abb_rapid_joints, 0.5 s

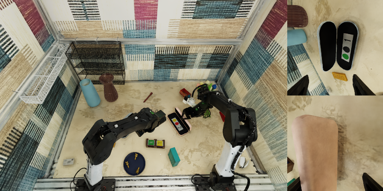R joints 1 111 81 -57 -25 -21, 368 -229 64, 3 43 -90, 39 -84 -38, 92. L joints -52 109 84 -73 -43 -12, 294 118 121, 47 50 -73, -50 -54 -68, 71. Camera -108 54 875, 63 0 -77, -1 -100 -1
T_ROB_R: MoveAbsJ [0.8,110.5,80.8,-56.7,-25.3,-21.2], vmax, fine, tool0;
T_ROB_R: g_MoveTo 91.9;
T_ROB_L: MoveAbsJ [-51.8,108.6,83.8,-72.6,-43.2,-12.1], vmax, fine, tool0;
T_ROB_L: g_MoveTo 71.3;

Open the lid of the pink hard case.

T_ROB_R: MoveAbsJ [-1.8,110.9,83.2,-56.7,-24.3,-24.2], vmax, fine, tool0;
T_ROB_R: g_MoveTo 92.2;
T_ROB_L: g_MoveTo 71.8;
